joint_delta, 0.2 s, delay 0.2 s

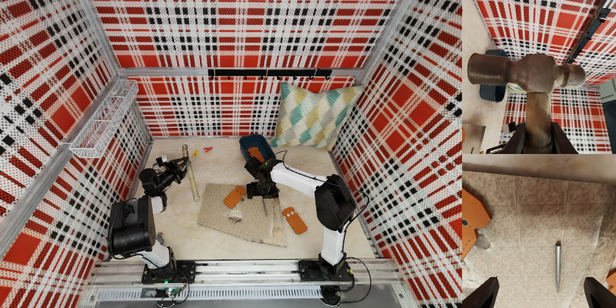R joints 39 112 84 -60 2 37, 295 -76 71, 5 0 -100, 2 -100 0, 82. L joints 14 90 31 61 54 -95, 393 257 221, 76 -65 1, 4 7 100, 21. Camera -123 75 884, 64 -1 -76, -1 -100 1

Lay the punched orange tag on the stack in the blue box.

R639632690427687906501 L500500500501500500479
